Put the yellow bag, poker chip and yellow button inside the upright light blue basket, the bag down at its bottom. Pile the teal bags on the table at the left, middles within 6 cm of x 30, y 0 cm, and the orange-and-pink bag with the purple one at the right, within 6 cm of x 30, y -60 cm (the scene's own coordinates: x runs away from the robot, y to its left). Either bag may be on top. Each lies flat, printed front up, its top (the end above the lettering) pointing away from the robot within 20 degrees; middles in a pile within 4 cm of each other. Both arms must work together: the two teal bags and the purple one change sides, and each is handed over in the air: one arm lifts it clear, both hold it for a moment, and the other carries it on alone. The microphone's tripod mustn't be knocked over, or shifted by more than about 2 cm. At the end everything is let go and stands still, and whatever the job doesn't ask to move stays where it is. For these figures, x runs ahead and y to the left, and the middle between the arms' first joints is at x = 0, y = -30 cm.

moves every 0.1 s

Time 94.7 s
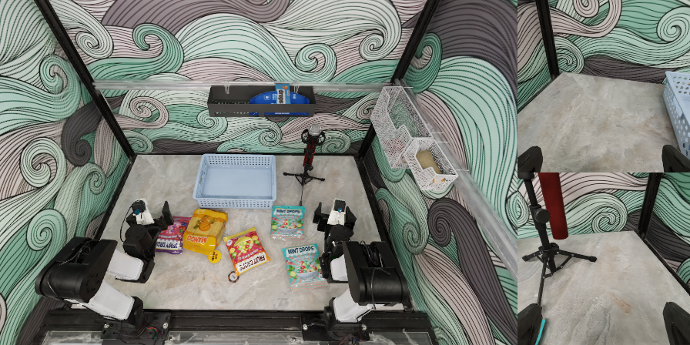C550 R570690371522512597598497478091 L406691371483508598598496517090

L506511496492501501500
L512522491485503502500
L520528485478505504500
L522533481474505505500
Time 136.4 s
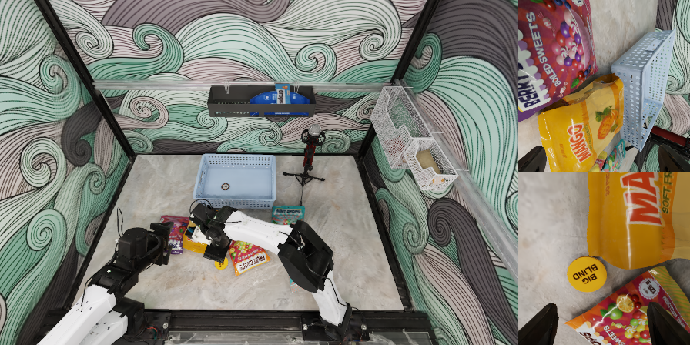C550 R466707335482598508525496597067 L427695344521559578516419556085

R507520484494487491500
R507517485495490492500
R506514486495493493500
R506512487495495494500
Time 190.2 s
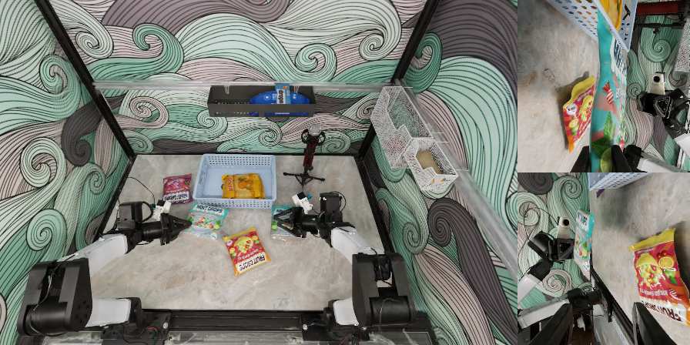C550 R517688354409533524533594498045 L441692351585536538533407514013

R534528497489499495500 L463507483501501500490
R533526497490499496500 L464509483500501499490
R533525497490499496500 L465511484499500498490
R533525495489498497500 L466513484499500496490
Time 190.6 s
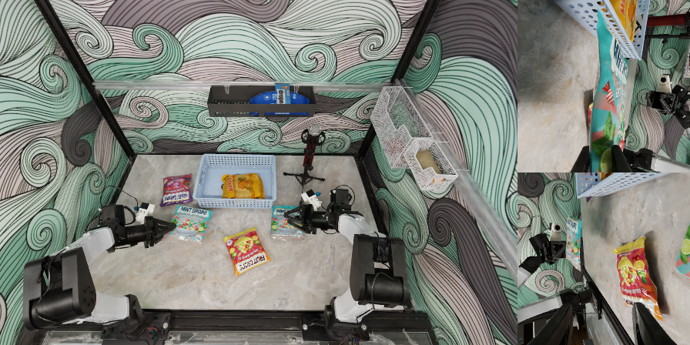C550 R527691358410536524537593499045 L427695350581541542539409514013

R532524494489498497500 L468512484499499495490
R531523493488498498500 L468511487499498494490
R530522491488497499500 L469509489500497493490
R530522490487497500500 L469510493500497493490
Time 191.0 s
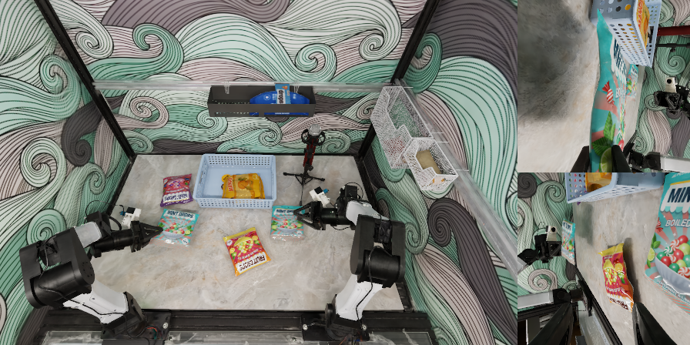C550 R536695363411539522540592501045 L414700349578542545540410515013

R530521489487497500500 L470511496499496492490
R528522487487497500500 L471514499499496492490
R526521486487496500500 L473515499499495492490
R519519483486497500500 L483511497498496492490
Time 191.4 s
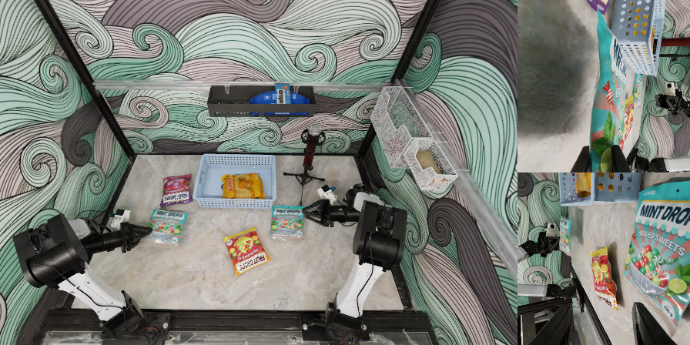C550 R544698367410539520541591503045 L403706352577541549540409514013

R516519483486497500500 L489512495497496491490
R513518482485497501500 L492513495496496490490
R514518485485498501500 L492515495495495489490
R513518484484499501500 L493513494495495489490
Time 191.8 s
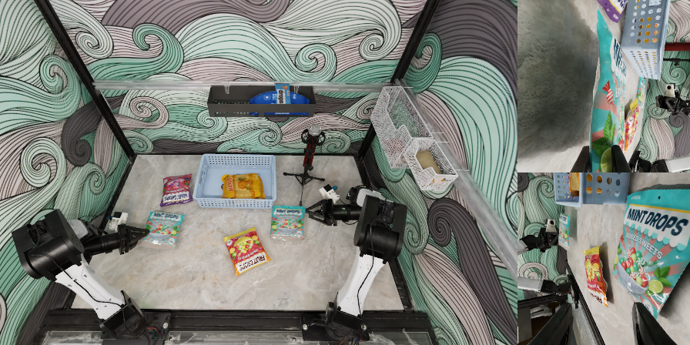C550 R548701368410540518542591505045 L399711352577541550538409516013

R510517482484499501500 L497510494496496491490
R508517482484499502500 L499509494497497492490
R507518482484499502500 L501509494497497492490
R507518482483499502500 L502510494497497492490
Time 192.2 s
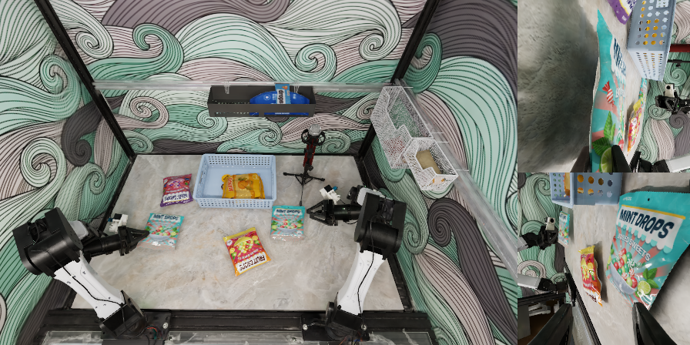C550 R549704369410540516542591506045 L398714353577540550537409516013

R507517482483499502500 L502509493497496492490
R507516482484500502500 L502509493497496492490
R507515481484500502500 L503508492496496491490
R506513480483500502500 L504506491495497491490
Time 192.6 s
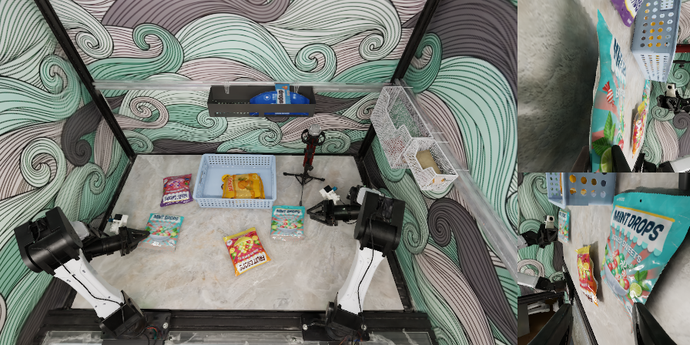C550 R549706370410541515542591506045 L398716353577540550538409515013

R505511480484500502500 L505504490495496490490
R505510479484501502500 L505501490496496491490
R505509479483501502500 L505501490496496491490
R504509479483501502500 L505501490495496490490
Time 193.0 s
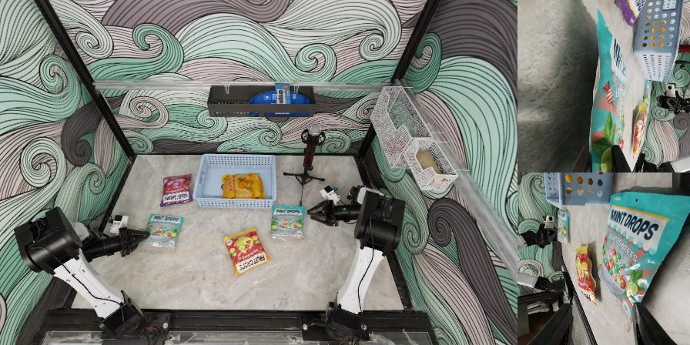C550 R550707370410541515542590505045 L397717353576540551538409516013

R503508480484501503500 L505500492496497491490
R499504483487500503500 L505499494496498492490
R497500486490500503500 L505497496498499495490
R496498489493500502500 L503497497499500497490
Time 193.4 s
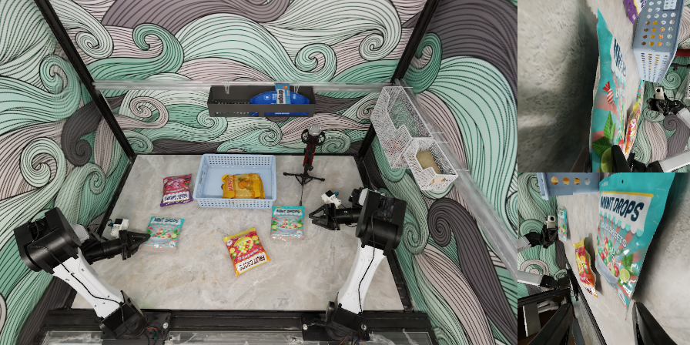C550 R551709366410542511541591496045 L398717351578537551532407520013

R497498492495500502500 L502498499
R499498496 L500498501
R500498499 L499499502
R500498501 L499499502
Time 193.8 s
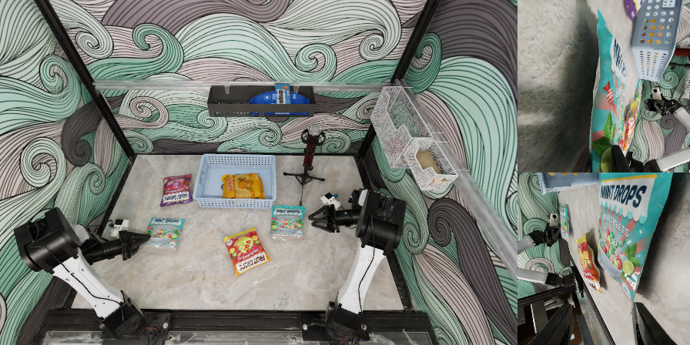C550 R551709364409541509540591492045 L399717350578537550530407520013

R500499502 L499499502
R501499502 L499499501
R501499502
R501499502
R500499502
R500499502
hold
R500499502
R499508504 L499505501
R497517506 L499510501
R495524506501499500500 L499509500500500500533
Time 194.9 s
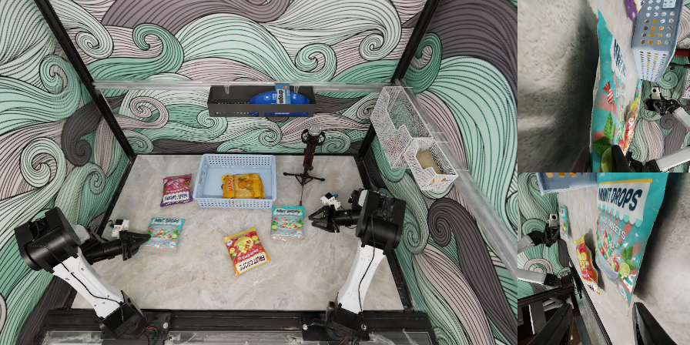C550 R551711365409541510541591493045 L399718351579536551529407520017

R494528506 L499506500501500501533
R492526505 L498504500501500502524
R490522504 L498504499
R488517503 L492505495
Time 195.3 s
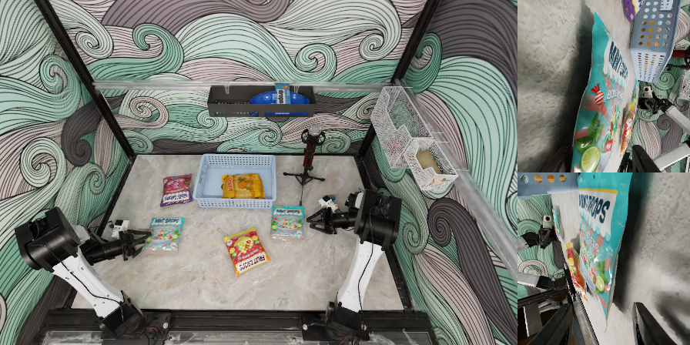C550 R550717366410542510541591494045 L399717351578534552528406520045

R487514502 L486507491500501503500
R485512502 L480504486
R484511502 L479502480498502502500
R480509502 L488490480496501503500
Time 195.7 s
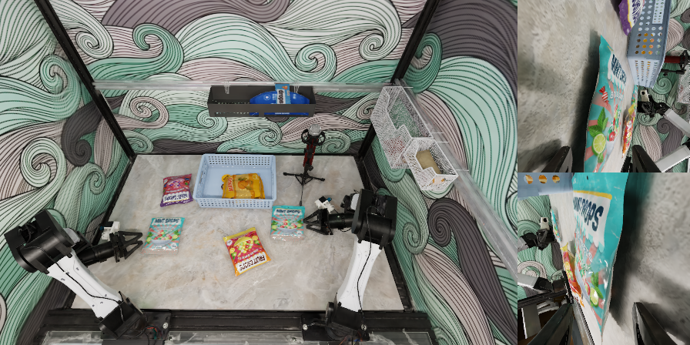C550 R547719367409541510540591494045 L390716350576533557528405517045

R477507502 L498479482494500504500
R476507501 L511470489494501506500
R478508501500498497500 L516463495496500508500
R486508502500498495500 L526470500496501506500
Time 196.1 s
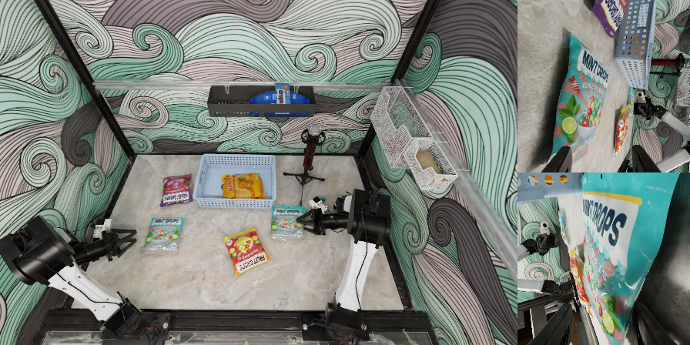C550 R540719368408537510536593493045 L391705348573536559532407517045

R492508501500499495500 L535479503495502503500
R500512499501499495460 L539487506496504501510
R504516498501499495460 L538490509497503501510
R503509499501499497475 L534492510499503501511
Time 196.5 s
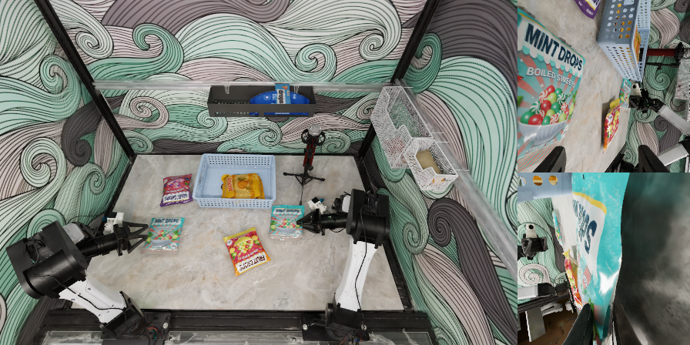C550 R540721368409540510539592492015 L405699349576537554532407518055

R502504499501499498487 L530494509499502501506
R501502499501499498487 L523496510500501501500
R501501499501499498487 L513499508
R503497499 L510499508500500502506
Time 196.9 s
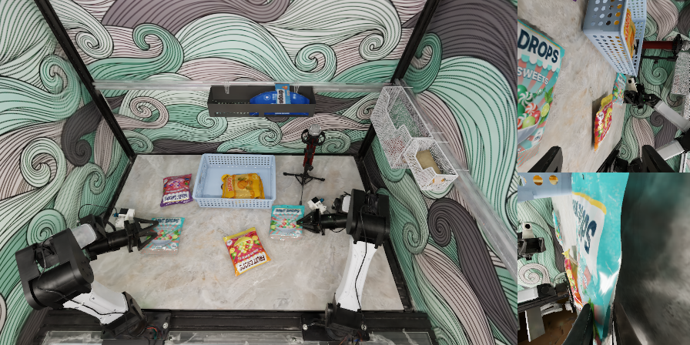C550 R540721368409540510539592493015 L413696350578535551531406518061

R505494498 L510499507501501502506
R506491499 L512499505501501503500
R506489500 L512500504502501503500
R505487501 L509500504502501503500
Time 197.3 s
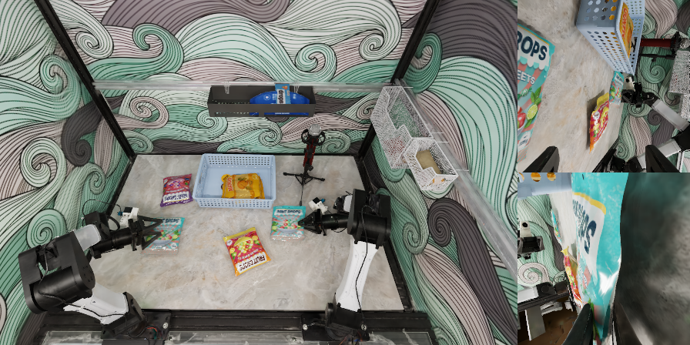C550 R541721367409541508540591491015 L416695351580534550529406518065

R504486501 L507500505502501503500
R504484501 L508500505502501503500
R504482502 L509500505502501503500
R503483503503500501490 L506500504503500504500
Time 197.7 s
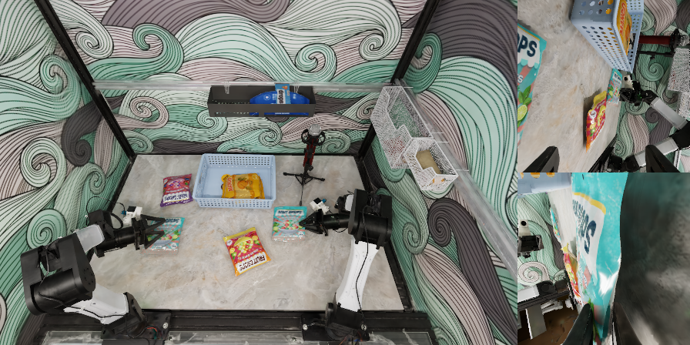C550 R542720366409542508541591491015 L419695351581534548528406518065

R502484504504500501490 L502500504503500504500
R500485504504500500490 L500501503503499504500
R500486504503500500490 L500502503502500504500
R500486504503500500490 L500502503502500504500
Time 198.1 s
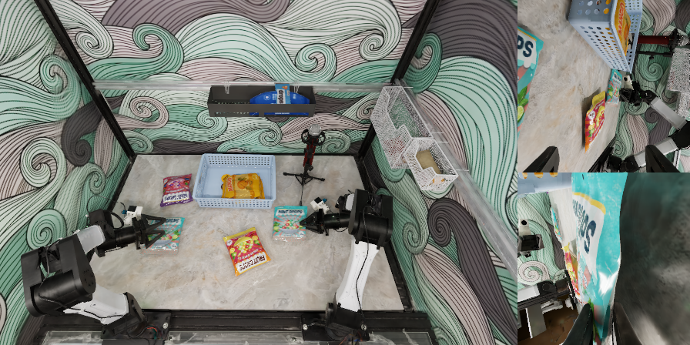C550 R543719366409541508541591491015 L419695351581533548528406518065

R500487504503500500490 L500502503502500505500
R500488504503500500490 L500502502502500504500
R500492503 L499503502501499504500
R499496501 L499504501500499503500
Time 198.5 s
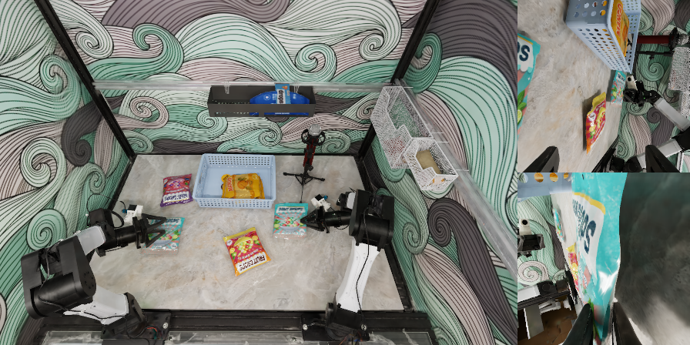C550 R543716367410542509541591493015 L420694352580534549530406516065

L499504501
L499502501
hold
hold
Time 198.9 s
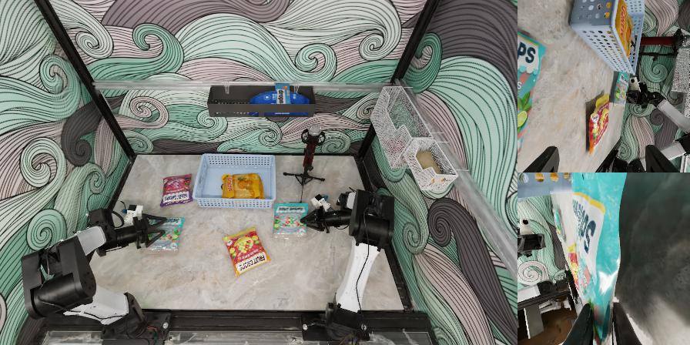C550 R543716367410542508541591493015 L419695352579535549532407516065

hold
hold
R503491494501501502490 L505498501500501499500
R506481488501501503490 L511497502501502499500
R510470482501503503490 L516496503501503498500
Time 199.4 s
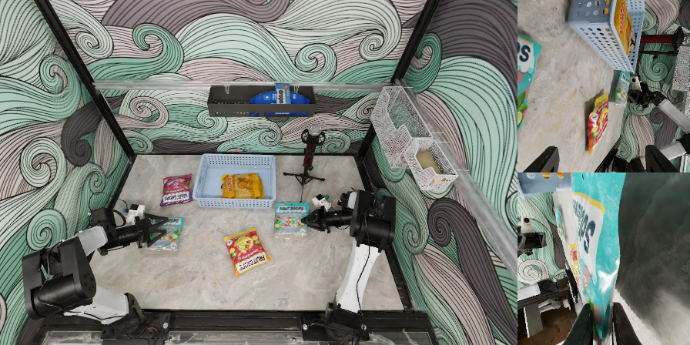C550 R544713366410541509541591495015 L422695352580535548532406516065

R513464478501504504490 L518495504501502497500
R511460477500506504490 L517494505501502497500
R507460478498506505490 L518494505501502497500
R496459483497506505490 L518493505502502497500
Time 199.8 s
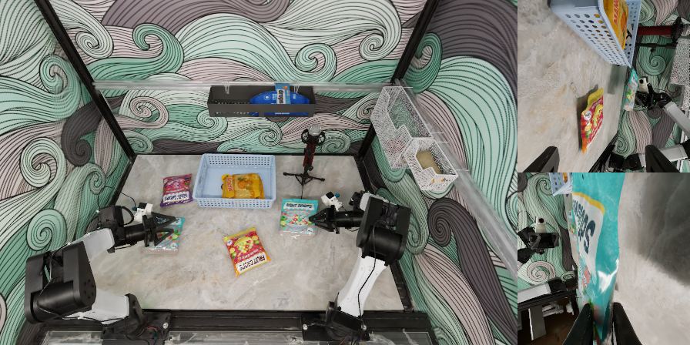C550 R548700361410540516540592496015 L428694353583533545530406514065

R488459488496505505490 L518493504502503497500
R479461493496505505490 L518493504502503497505
R474464497495504505490 L517493504502503498505
R467469500494503505490 L518493503502502498505
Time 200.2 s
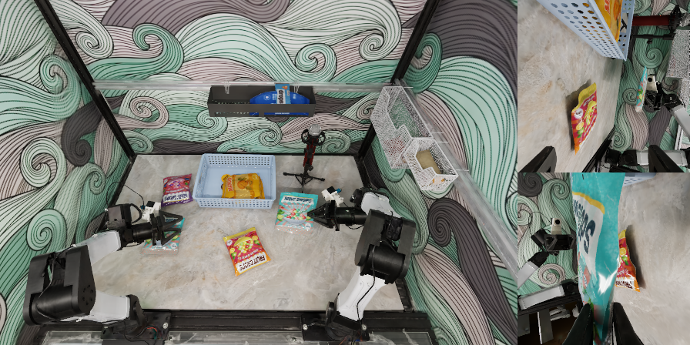C550 R543687358410538520538592495015 L435693352586531541528405513069

R466472505495502505490 L518493503502502498500
R465476507496503504490 L518494504502502498500
R465477509497503504490 L517494505502502498500
R463479509498503504490 L517493505502502498500
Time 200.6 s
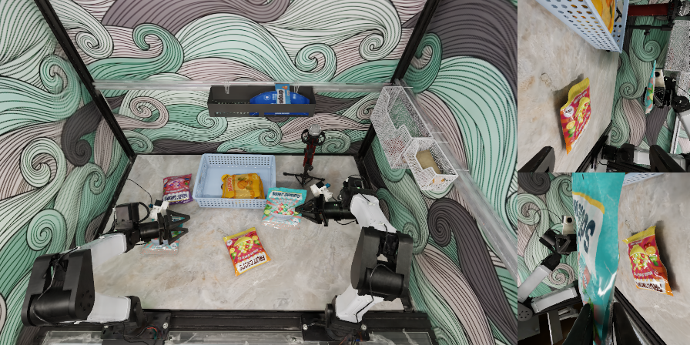C550 R531678358409537518536593492015 L441691352588529537526404512071

R462479511499503504490 L517493504502502498500
R460483510501504504490 L518494504503502498506
R460486510503504504490 L518494503503502498506
R460494508505506504490 L518494504503502497500
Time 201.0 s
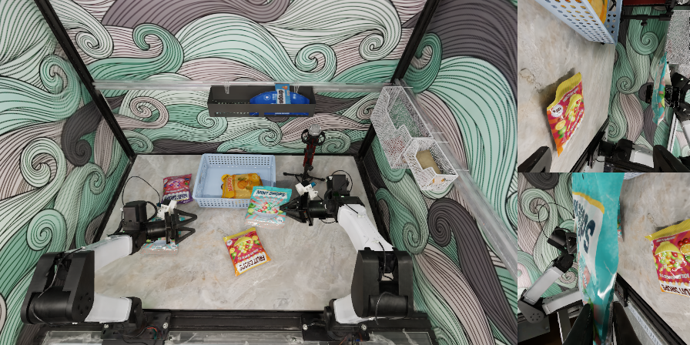C550 R518673355407533516532594490015 L448690351590527533525404510076

R461499509507507503490 L518494504503502497500
R463508509508508503490 L518495504502502497500
R465511512510509503490 L518497504501502498500
R471513514510510503490 L517499503501501498500
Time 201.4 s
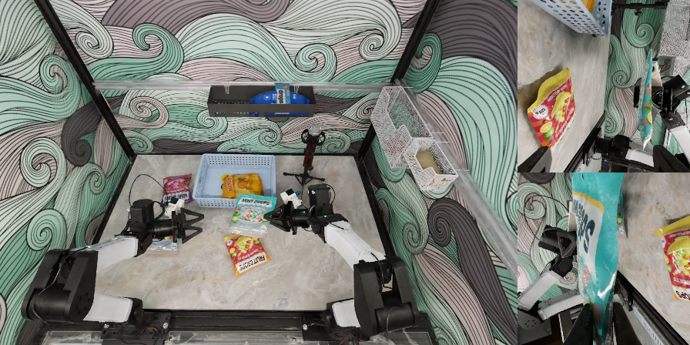C550 R505680350407532515531594488015 L454688351593524529523403508076

R477511515510510503490 L514500503501501498500
R482507518510510503490 L511500503
R488502520510509502490 L506501505
R490503518508507501490 L505501504501500499500
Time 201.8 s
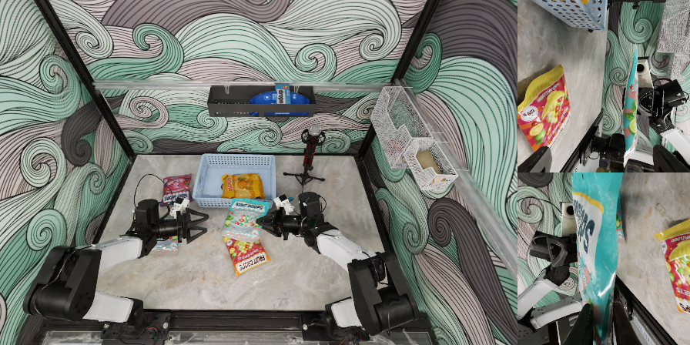C550 R500684349407531519529595488015 L458688350593522528521403507076

R492504515507506501490 L505502503
R492507512506505501490 L505502502
R492508511505505500490 L505502502
R493506511505505500490 L504502503501500500500
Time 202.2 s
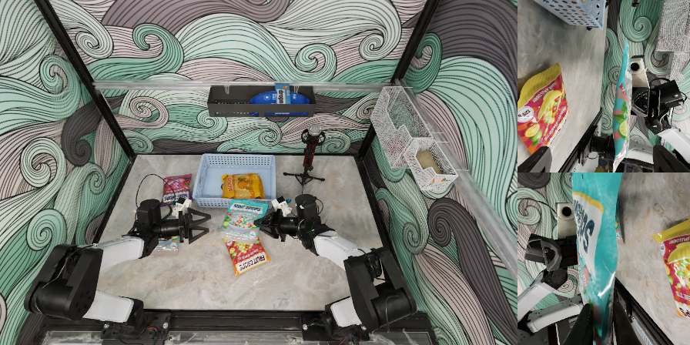C550 R498687349407532519530595486015 L460687350594522527521402508076

R493504512506504501490 L504502503
R494505511506504501490 L504503503
R494507511505504500490 L504502503501500500500
R495504511506504500490 L502502504
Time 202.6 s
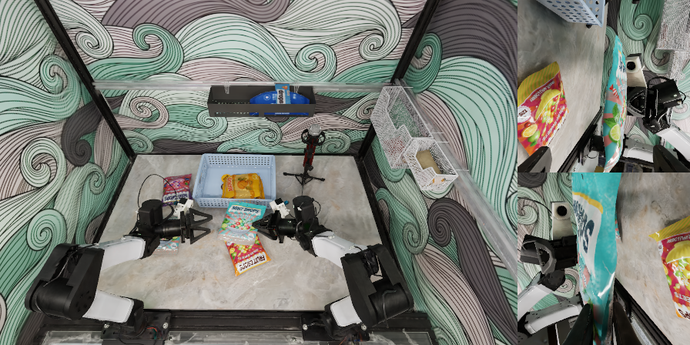C550 R496689348407532518530594485015 L461688349594522526521402508076

R496501512507505501490 L501502504
R497499513507505501490 L500502504
R497499512507505501490 L500501504
R497499513507504501490 L500502504
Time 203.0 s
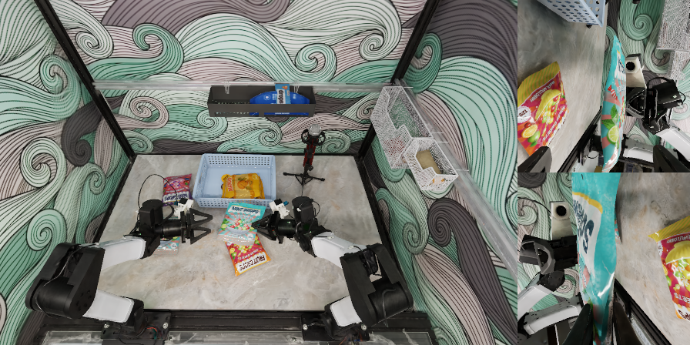C550 R496689348407532518530594485015 L461688350594522526521402508076

R498499512507504501490 L500501504
R498498511506504501490 L500500503
R498494509506503501490 L500499502
R498492507506502502490 L500499501
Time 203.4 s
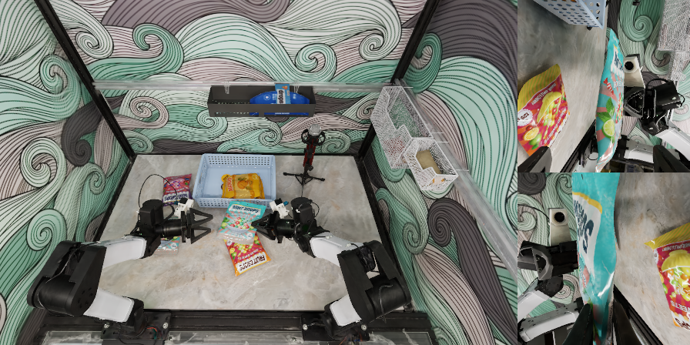C550 R496690350408533522530594486015 L461688350594522526521402507076

R499492506505501502490
R499494503504500501490
R500498501
hold
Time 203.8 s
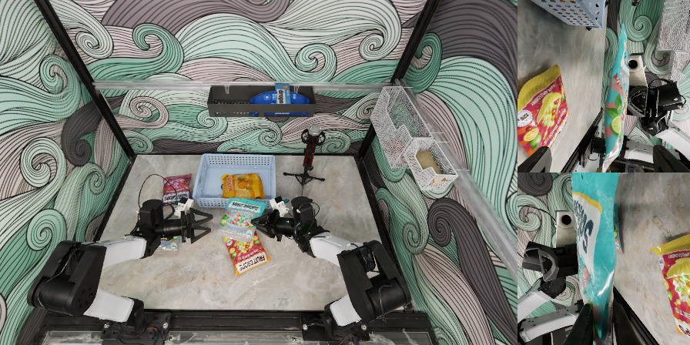C550 R496689352408531524529595489015 L461688350594522527521402507076

hold
hold
L511498505500499500500
L520497509500497500500
L523496511501497500500
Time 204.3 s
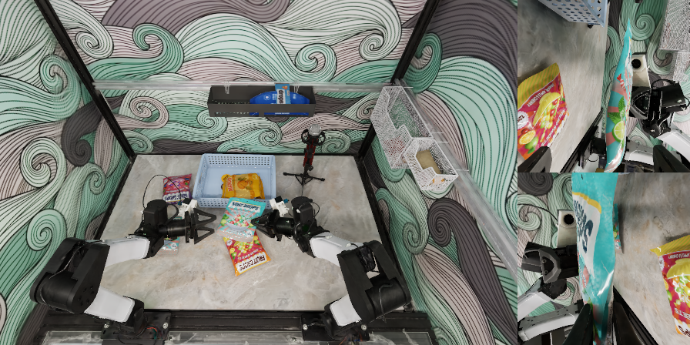C550 R496689352408531524529595490015 L465689350594523526521403508076

L520494513502497499500
L516493512502497499500
L514494510502498499500
L513494506
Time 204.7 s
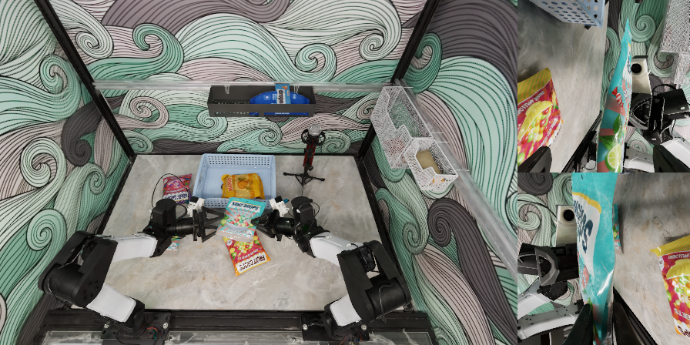C550 R496689352408531524529595490015 L471689352594523526521403508076

L510495506
L506495506
L506496505502500499485
L508496505502500499485
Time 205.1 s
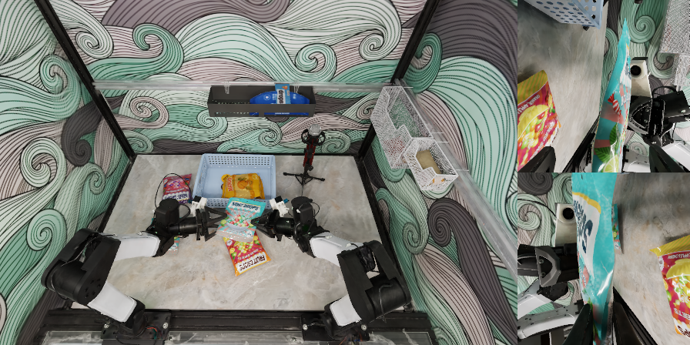C550 R496689351408531524529595490015 L473689353594522527521403508066

L510496503502501500491
L509495503
L505495504502500500460
L502497503501499500460
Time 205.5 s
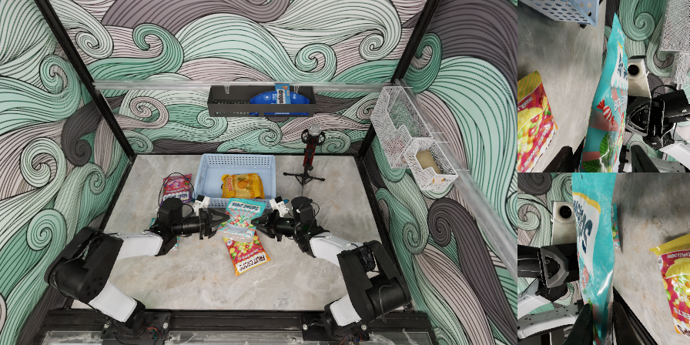C550 R496689351408531524529595490015 L476688353594522526521403507033

L500498503500499500460
L501498502501500500476
R499499500500500501488 L501498501501500500484
R498498500501500501488 L500499501500500500485
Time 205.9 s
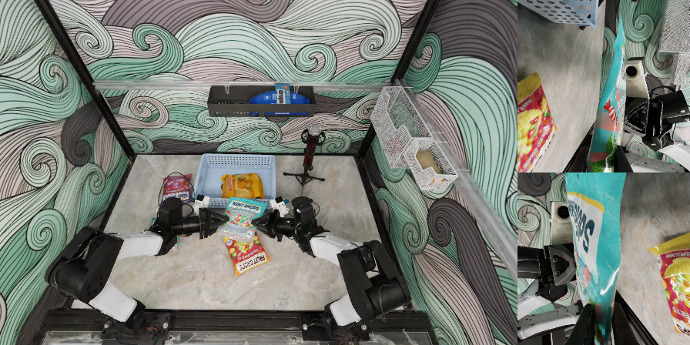C550 R496689351408531524529595489013 L476688353594522526521402507015

R498498500501500501488 L500499501500500500485
R499498500 L500499500500500500485
R499498500
R498498500
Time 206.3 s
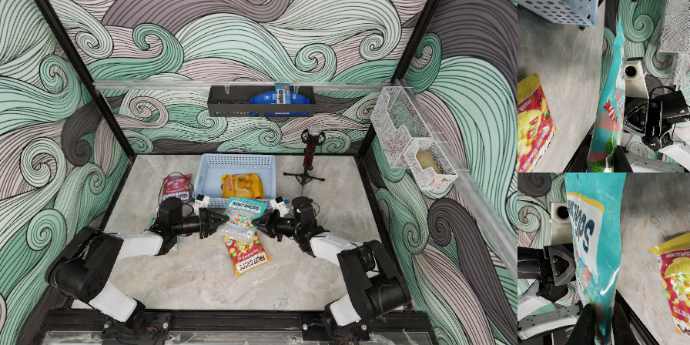C550 R496689352408531524529595488013 L476688354594522527521402507015

R499498500
R499498500
R499498499
R499498499
